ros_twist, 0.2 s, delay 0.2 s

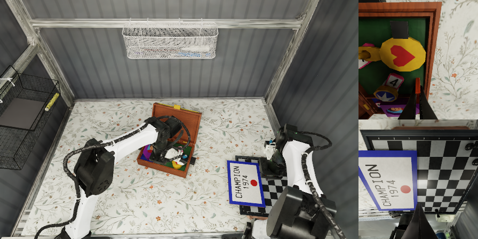R 204 -390 128, -1 0 -100, -12 -99 0, 0. L 319 21 61, 2 1 -100, -95 31 -1, 8. Camera -122 -49 882, 63 -1 -77, -2 -100 0

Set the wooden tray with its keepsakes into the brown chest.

right_twist: {linear: {x: 0.000, y: 0.000, z: 0.000}, angular: {x: 0.00, y: 0.00, z: 0.00}}
right_gripper: {position: 0.000}
left_twist: {linear: {x: -0.002, y: 0.001, z: 0.001}, angular: {x: 0.00, y: 0.00, z: 0.00}}
left_gripper: {position: 0.000}
